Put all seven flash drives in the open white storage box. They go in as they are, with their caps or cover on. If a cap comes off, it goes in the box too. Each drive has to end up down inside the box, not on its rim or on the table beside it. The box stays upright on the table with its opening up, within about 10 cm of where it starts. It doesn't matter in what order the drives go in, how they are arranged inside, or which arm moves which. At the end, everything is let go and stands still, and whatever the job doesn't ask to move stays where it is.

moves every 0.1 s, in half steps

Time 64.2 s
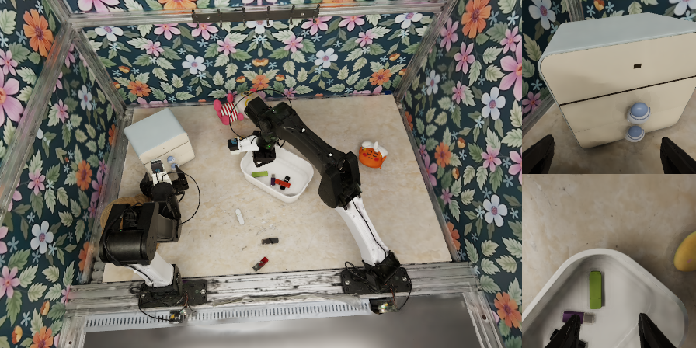C561 R498723389472596503490494599048 L418722378465523591594508534092

R533486398487496474500
R528502389490496477500
R519502400497496485500
R508502419505498491500
R502506430508500493500
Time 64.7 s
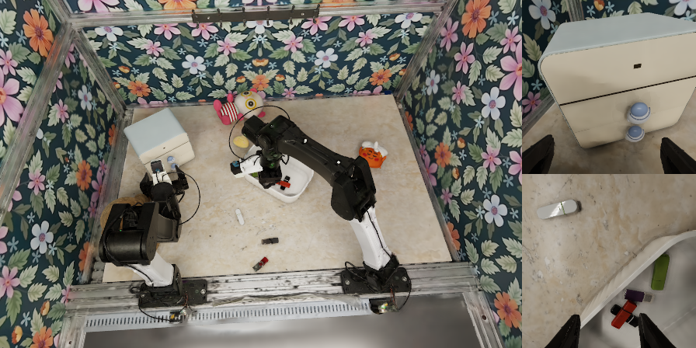C561 R505720365486599494485504599048 L418722378465523591594508534092

R502512430508500493500
R501516429508500493500
R502520427508500493500
R502520430507502495500
R502526430507502495500
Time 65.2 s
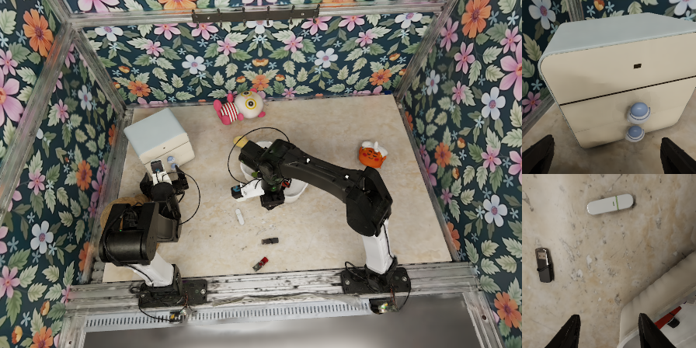C561 R507722348491600495482503598048 L418722378465523591594508534092

R502530430507502495500
R502532430508502493500
R502534430506502492500
R500534436508502493500
R501532447507502495500
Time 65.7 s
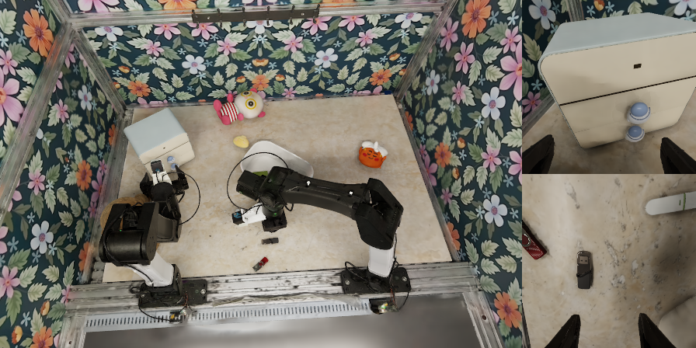C561 R510727331497600497480503598048 L418722378465523591594508534092

R500526462505502497500
R499526476505504497500
R497528485505504497500
R498530486504502495500
R497530488504500495500
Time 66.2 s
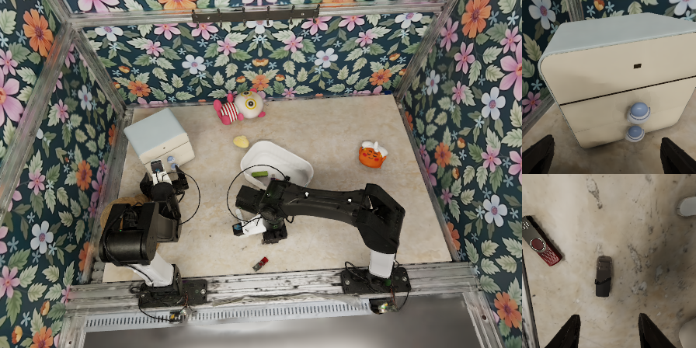C561 R510731325498600498481502598048 L418722378465523591594508534092

R498528490
R498528490504500495500
R499524494
R498526496
R500530497502500494500
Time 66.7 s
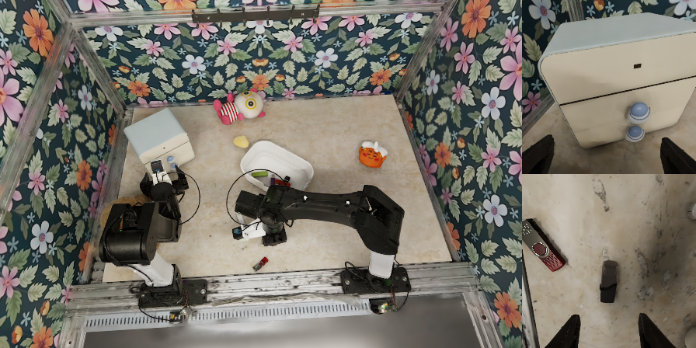C561 R510733324499600499481501598048 L418722378465523591594508534092

R501530498502500494500
R501526498502498494500
R501524498502498494500
R501522498502498494500
R501522498501500493500
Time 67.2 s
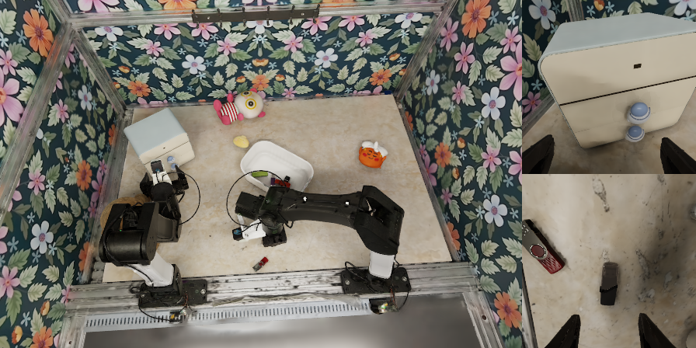C561 R510734324498600499480500598048 L418722378465523591594508534092

R501522498501500493500
R501522498501500493500
R503518500
R503512500
R502504501
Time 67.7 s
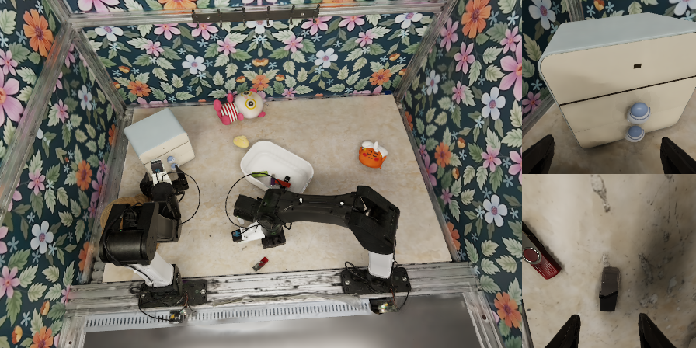C561 R510736324501600500480500598048 L418722378465523591594508534092

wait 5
R500510500500504500500
R500522500500510500500
R500530500500512500500
R500532500500510500500
R496526502500508503500
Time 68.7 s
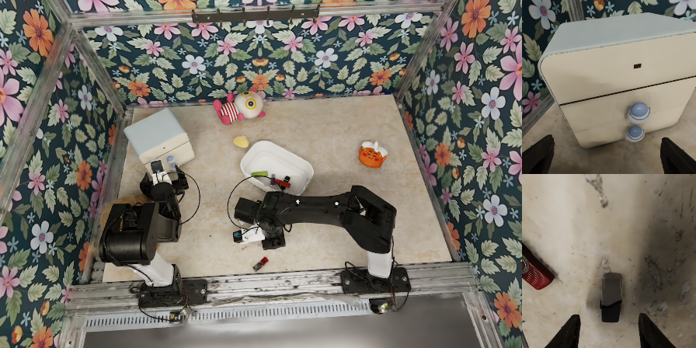C561 R511740323502600500484501599048 L418722378465523591594508534092

R495520503500508503500
R493518502500508503500
R495516503500506503500
R496516502
R499516502
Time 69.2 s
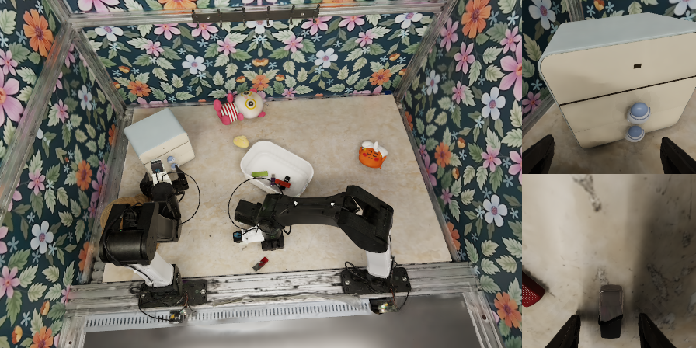C561 R510744323502600500488500599048 L418722378465523591594508534092

R497512503
R499506502
R496502502
hold
hold
hold
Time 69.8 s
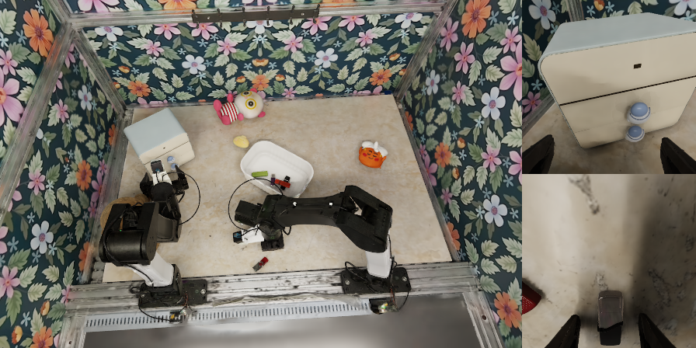C561 R510745323501600500488500599048 L418722378465523591594508534092

R499500502500500500460
R500500500500500500460
R500500500500500500471
R500500500500500500484
R500484500500500500484
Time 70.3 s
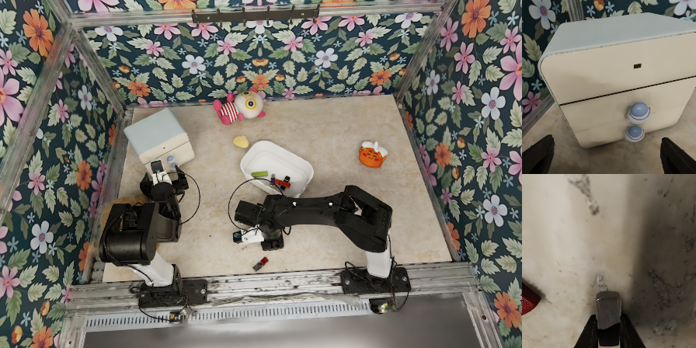C561 R510745323501600500488500599017 L418722378465523591594508534092

R500470500500500500484
R500434513500506503490
R497400526502512504490
R496380556504522508490
R500372580502530510490
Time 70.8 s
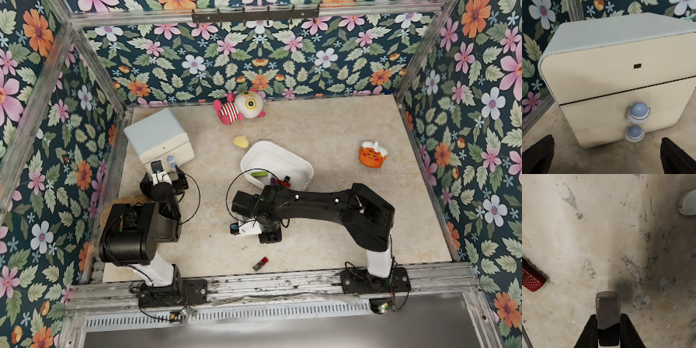C561 R508737326501600500492500600017 L418722378465523591594508534092

R510394590502532507490
R515418584501528506490
R516444569499522502490
R512468568497522500490
R507484575496522502490
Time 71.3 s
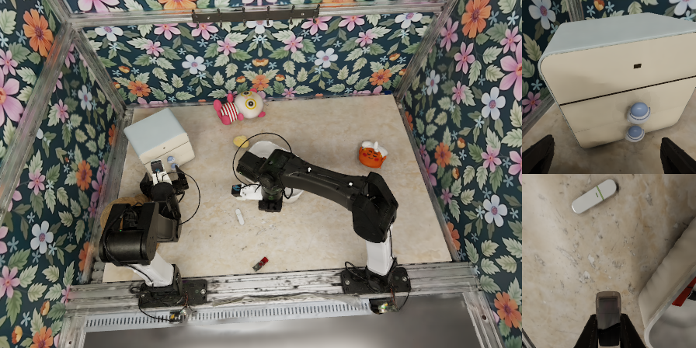C561 R509722347496600504514497599017 L418722378465523591594508534092

R505490576496522502490
R505490581497522503490
R499488581498522506490
R497488580499522507490
R499502578499524507490
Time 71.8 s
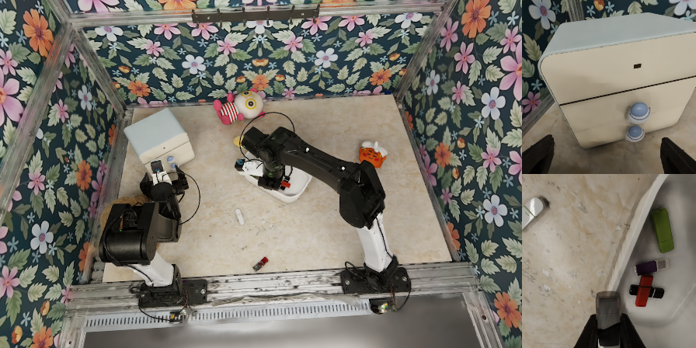C561 R510722365495600505529497596017 L418722378465523591594508534092

R499514578499524507490
R498520570498522506490
R496532566499524507490
R494538559501526508490
R492534548501524508490
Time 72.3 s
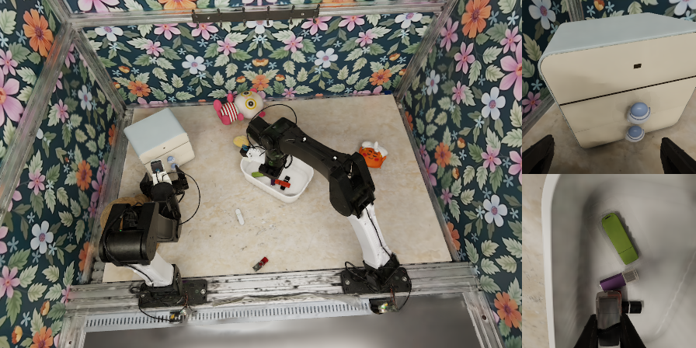C561 R511730377496600504544498590017 L418722378465523591594508534092

R488532544504524511490
R484526539506522512490
R487522533506522512490
R490524525502518510490
R493528518501518508490
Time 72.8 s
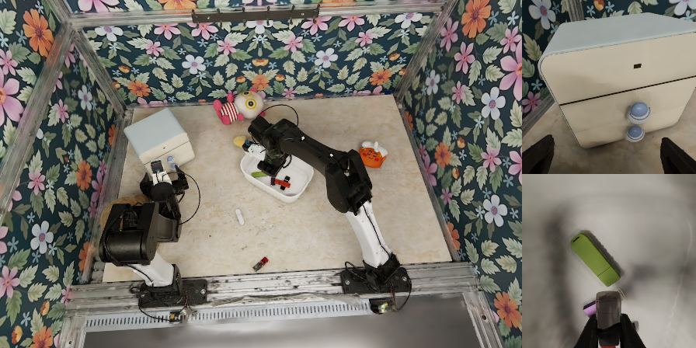C561 R510735383492599507555498583017 L418722378465523591594508534092

R494526513499516507490
R495524509499516507490
R494520511501516508490
R495518509502514507490
R495512509502514507490
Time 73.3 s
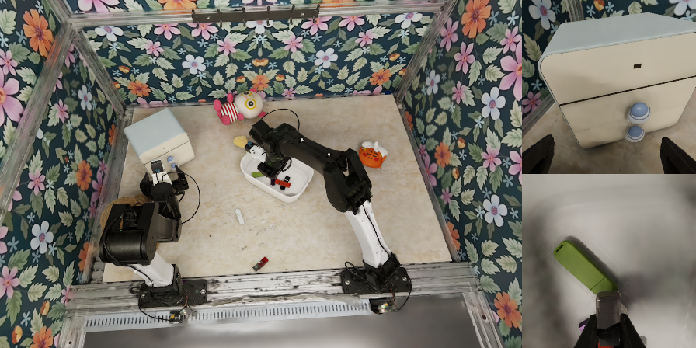C561 R511740383492599508562499578017 L418722378465523591594508534092

R493508512502512507490
R494502511502510507490
R495500509502506504490
R498500506
R498500506
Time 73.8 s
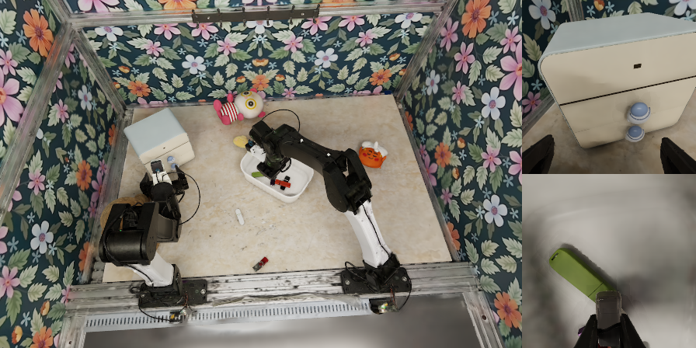C561 R510741384491599509565499576017 L418722378465523591594508534092

R498500506
R498500506
R496500505
R497500503
hold
hold
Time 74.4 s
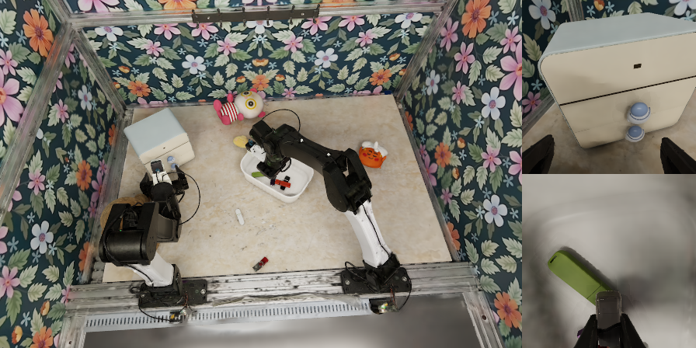C561 R510741384490599509566499575017 L418722378465523591594508534092

hold
hold
R500498500500500500532
R499498502500500500532
R499498502500500500526
hold
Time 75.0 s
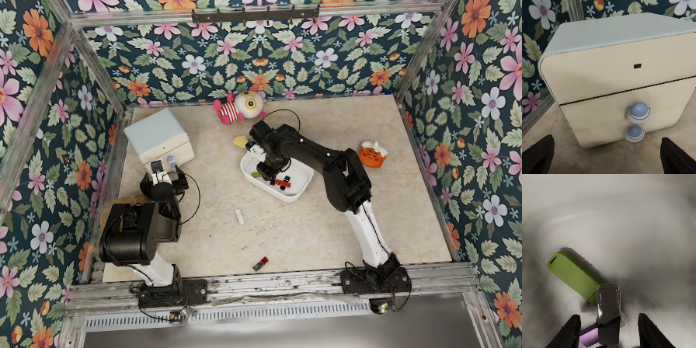C561 R510741384490599509566500575048 L418722378465523591594508534092

hold
R499496502
hold
R501482498
R501466498
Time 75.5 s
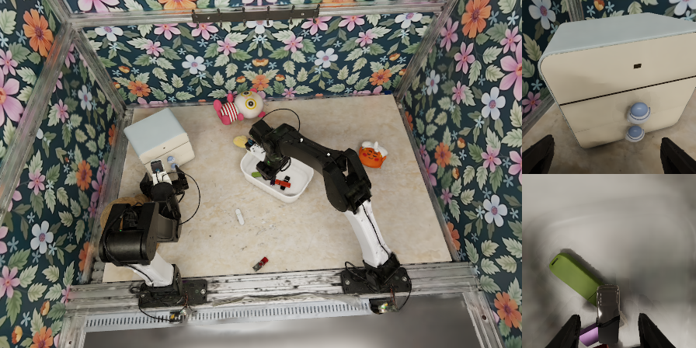C561 R509740385490599509566500575048 L418722378465523591594508534092

R503426497498504499500
R502396494497510497500
R485394457493518497500
R471414418488526493500
R468464390483528486500
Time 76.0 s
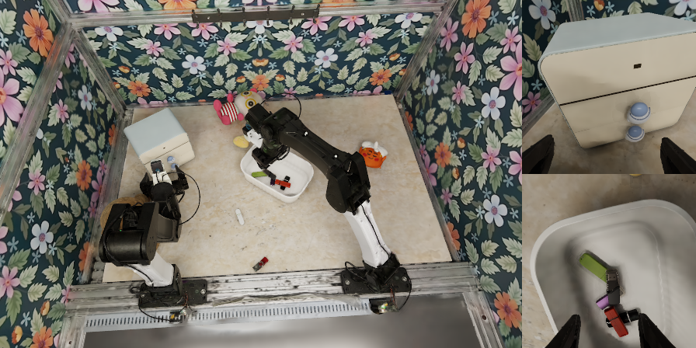C561 R505722383488599511573502568048 L418722378465523591594508534092

R459490382484524485500
R460500396489526488500
R479500434495522491500
R479506442498524490500
R476510440498524490500
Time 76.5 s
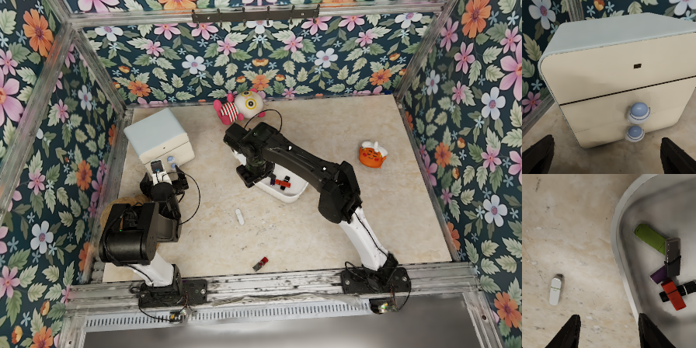C561 R496721366493600504580504559048 L418722378465523591594508534092

R468516428498526490500
R472518436498518490500
R472530436498520490500
R477538446498522490500
R477542446498522490500
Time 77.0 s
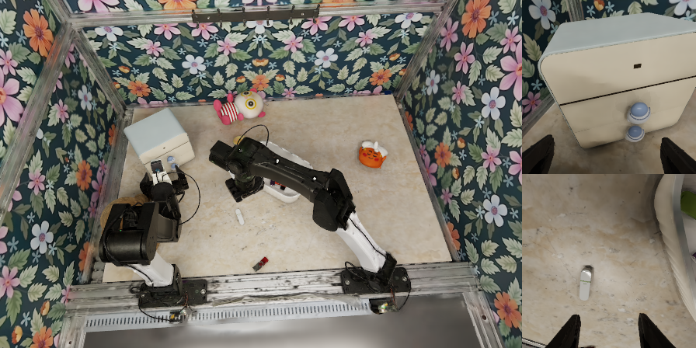C561 R489724354495600502586503550048 L418722378465523591594508534092

R479540452499518492500
R483542461499516492500
R488540473499516492500
R495538481501514493500
R498536483501512493500
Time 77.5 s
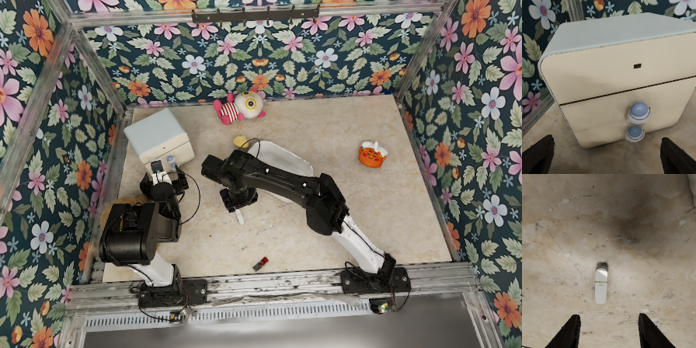C561 R485730347498600500592502540048 L418722378465523591594508534092

R497530482501510493500
R494526482501508496500
R497524485501504496500
R499522489501504496500
R502524488501504496500
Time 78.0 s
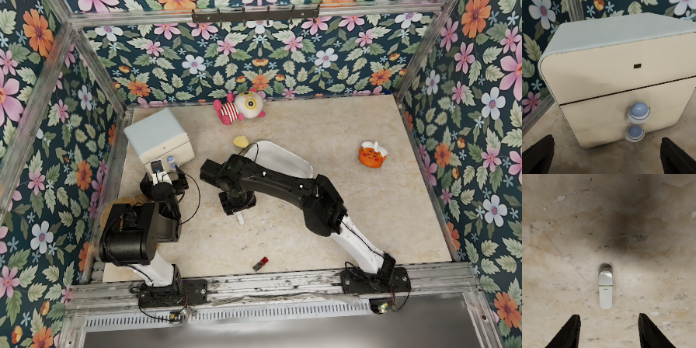C561 R484733346499600499593501536048 L418722378465523591594508534092

R502526488499504494500
R503524487499502494500
R503518487
R503512487
R504510488501496496500
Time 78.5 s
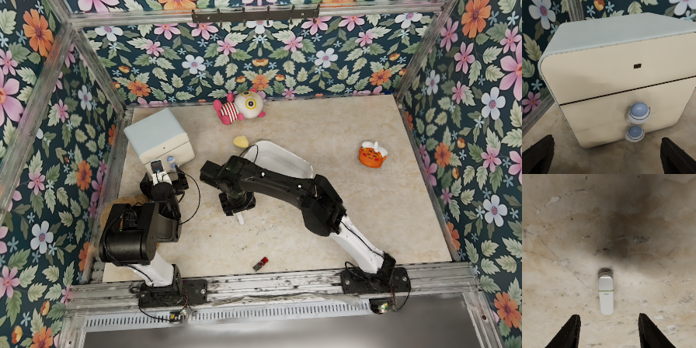C561 R484735346499600499594501533048 L418722378465523591594508534092

R504510488501496496500
R504510488501496496500
R503506490
R501502496
hold
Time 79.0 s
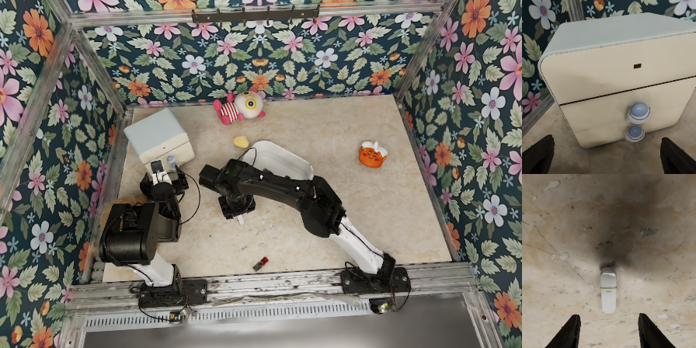C561 R484736344500600498594500534048 L418722378465523591594508534092

R503498505
R503498505
R503498505
R503498503
hold
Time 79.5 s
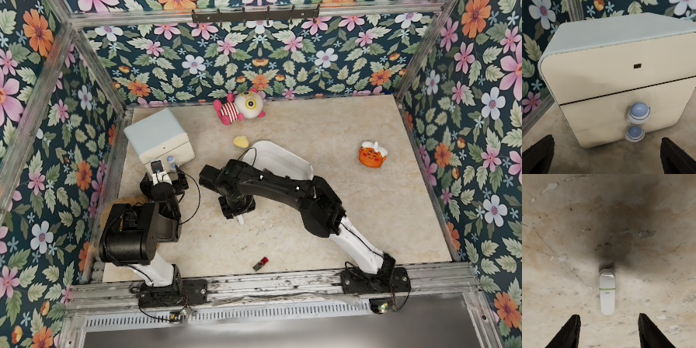C561 R484737344501600499594499534048 L418722378465523591594508534092

hold
R499496502
R499496502
R499506502
R497518500
R498526499
R496526499
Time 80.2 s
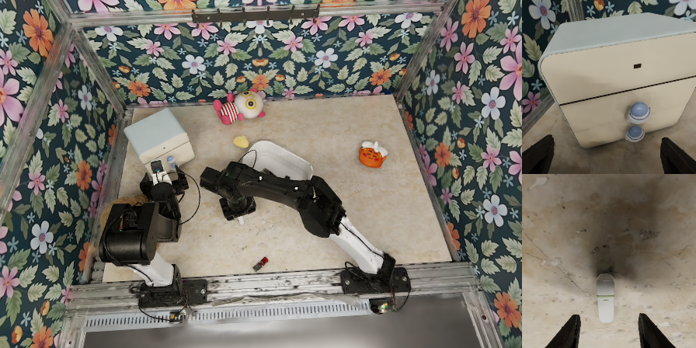C561 R484740344502600499594499534048 L418722378465523591594508534092

R494522501
R493520499
R494520498
R494518498
R494516498
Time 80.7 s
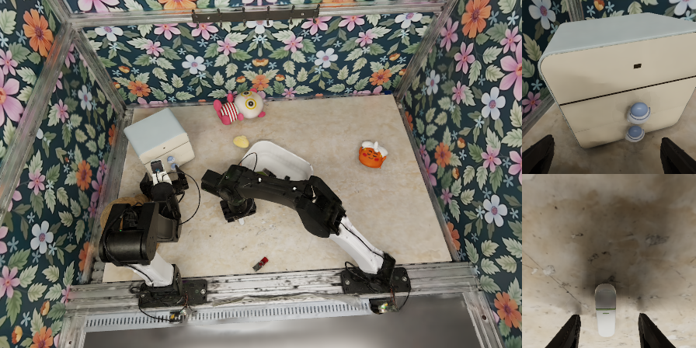C561 R484743344501600499594499534048 L418722378465523591594508534092

R494518498
R497516497
R498514496
R499512494
R499510494
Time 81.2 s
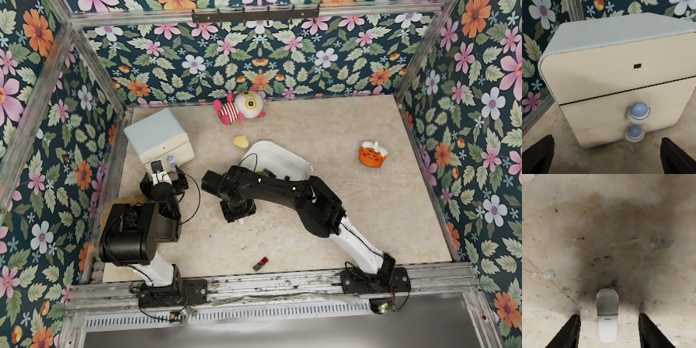C561 R484744344500600500594500534048 L418722378465523591594508534092

R499510494
R499508494
R499508494
R501508496
R500508497
R501508498
R501506498
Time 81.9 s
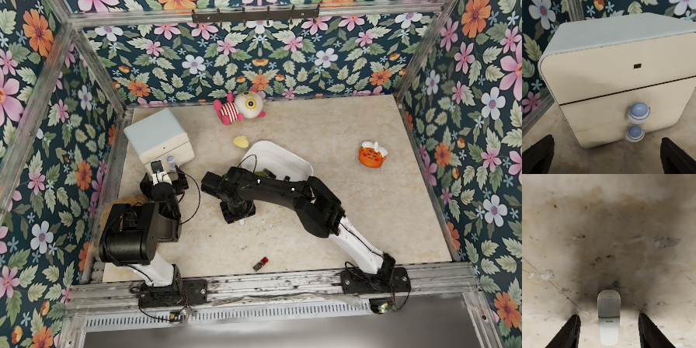C561 R484745344501600499594499535048 L418722378465523591594508534092

hold
hold
hold
R500500500500500500460
R500498500500500500460
R500498500500500500471
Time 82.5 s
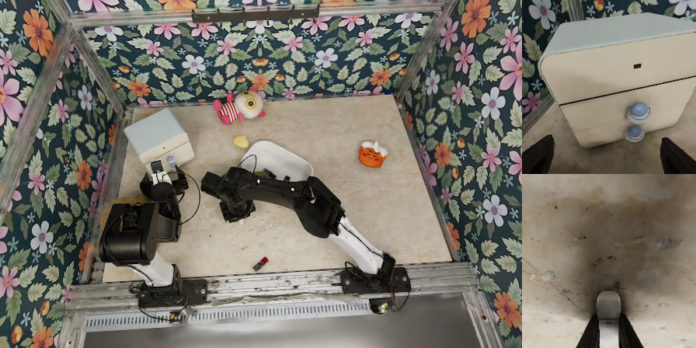C561 R484745344500600500594500534015 L418722378465523591594508534092

R500498500500500500487
R499482502500500500487
R502466501500500500487
R507428508502494501490
R512392514503488503490
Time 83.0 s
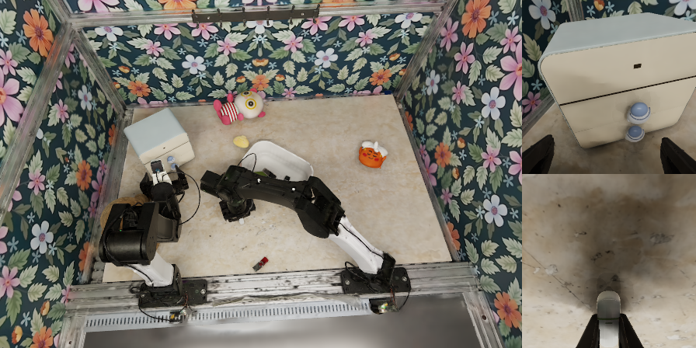C561 R484742344501600499594499535015 L418722378465523591594508534092

R533370532507476503490
R558360549509466505490
R580382559509464505490
R586402572512464507490
R585428570512464507490
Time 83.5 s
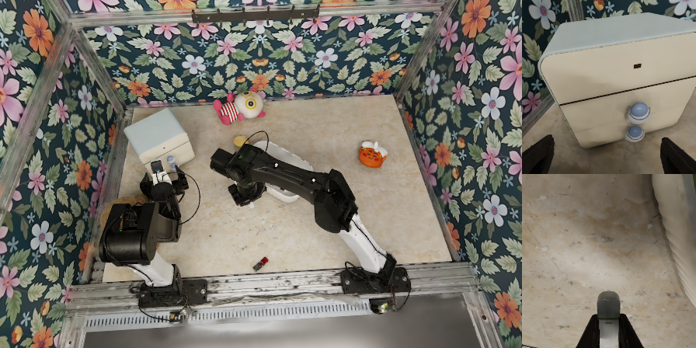C561 R494726352501600502587498549015 L418722378465523591594508534092

R555452547509470508490
R545462546511470509490
R547464553511470512490
R558460562513466513490
R543454555512474514490
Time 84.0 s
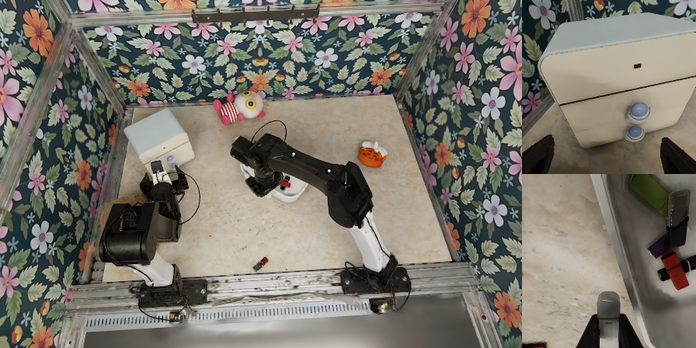C561 R507726361502600503578497562015 L418722378465523591594508534092

R543462558513474516490
R543474555513470516490
R550482553514466514490
R549490560515462517490
R545496565516462518490
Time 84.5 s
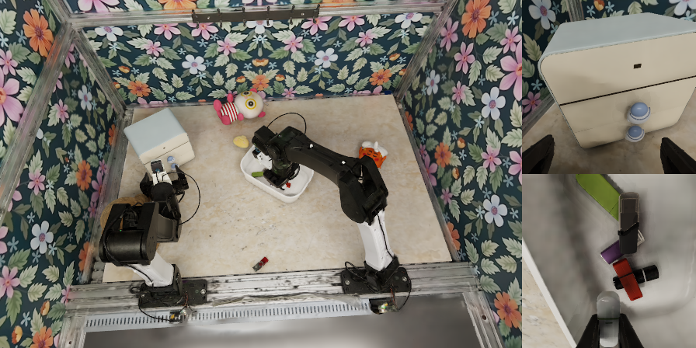C561 R519730370500600505569497573015 L418722378465523591594508534092

R532496556516462518490
R518496545516462518490
R506492538516464518490
R502488532515466520490
R498482532515472520490
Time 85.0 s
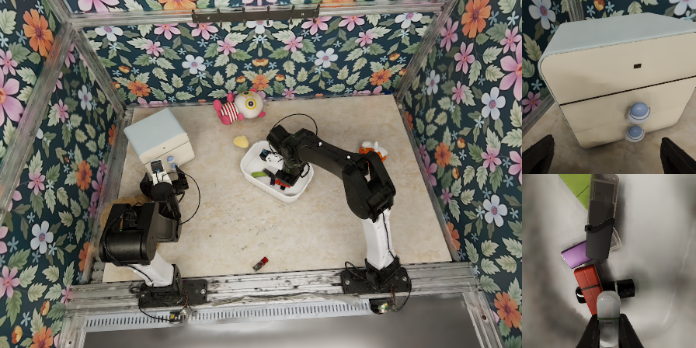C561 R526738376496600507554496584015 L418722378465523591594508534092

R496480527515474520490
R490476522515476517490
R488474518515478517490
R486474517513480518490
R490476515512482517490
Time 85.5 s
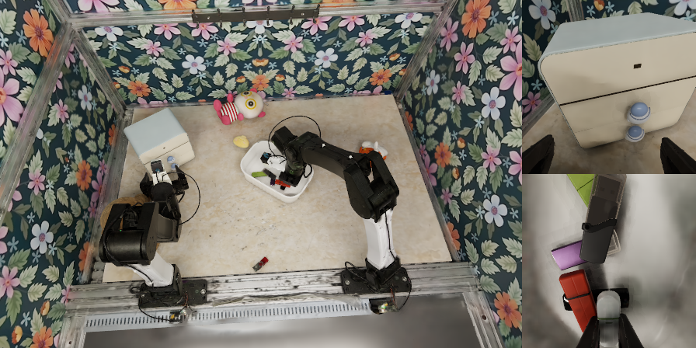C561 R527740377493599510545494589015 L418722378465523591594508534092

R490480515510484516490
R490482515509484515490
R490482512507488513490
R489480507506490512490
R488476508504494511490
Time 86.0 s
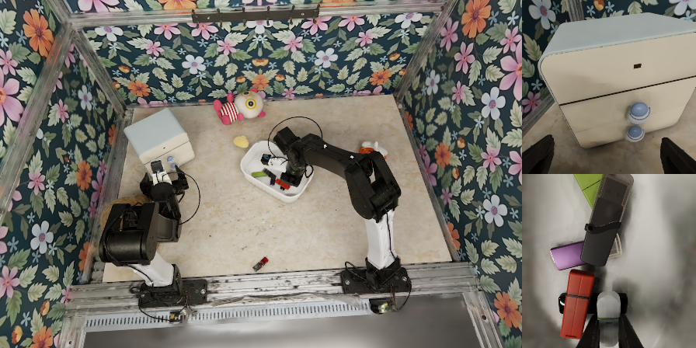C561 R527741378490599512539493592015 L418722378465523591594508534092

R491474508504496511490
R491474508504496511490
R491474508504496511490
R491474508504498511490
R494476508504500508490
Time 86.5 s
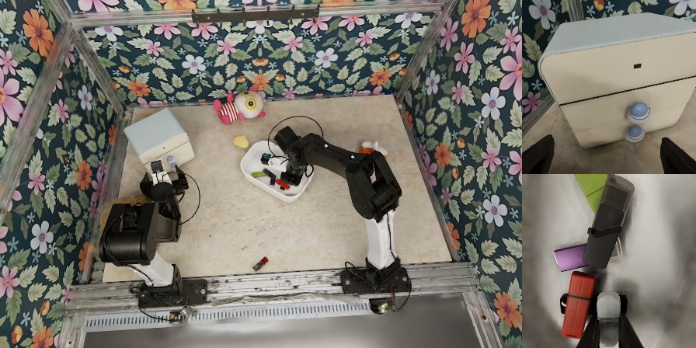C561 R526740379487598512537494593015 L418722378465523591594508534092

R495478506503500505490
R496488505
R497494503
hold
hold
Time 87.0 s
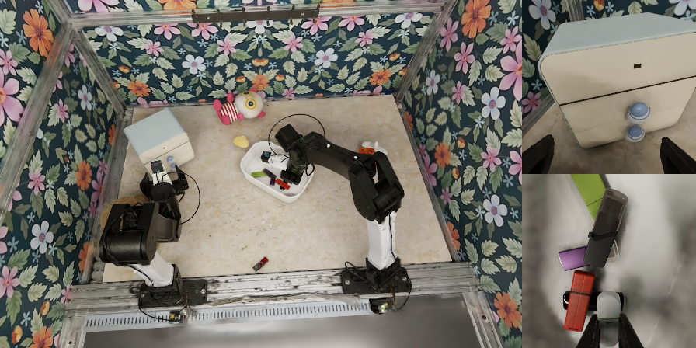C561 R526738379485598513537494593015 L418722378465523591594508534092

R499498502500500500535
R500500500500500500535
R503502500500500500527
hold
hold
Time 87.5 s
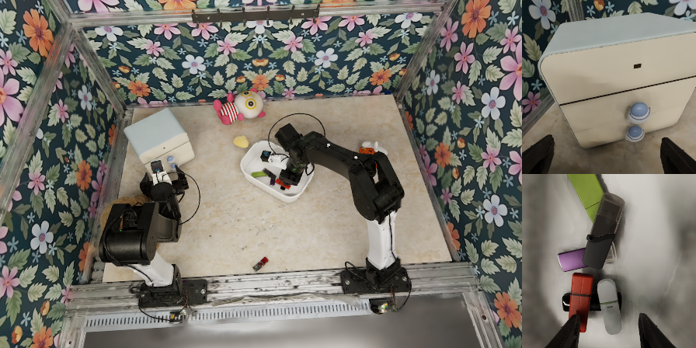C561 R526738379485598513537494593048 L418722378465523591594508534092

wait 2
R501486498
R501472498
R501434496498492499500
R498400496500486500500
R489404468500476497500
R489428434497468495500
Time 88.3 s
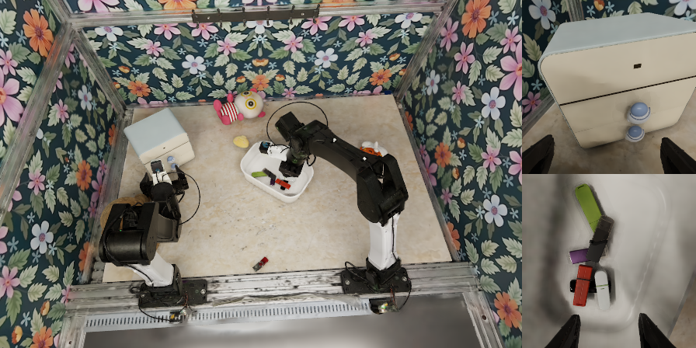C561 R525724380482597515532491594048 L418722378465523591594508534092

R491462416492466491500
R481488403489462491500
R479506398491462492500
R482514398491464492500
R478512400493464492500
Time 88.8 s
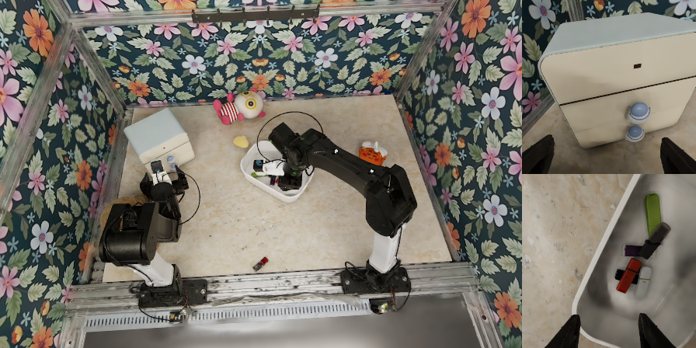C561 R521720364483598508509493599048 L418722378465523591594508534092

R474510405495464493500
R475510406497466495500
R478514406495466493500
R480516407495466496500
R477518410495466496500
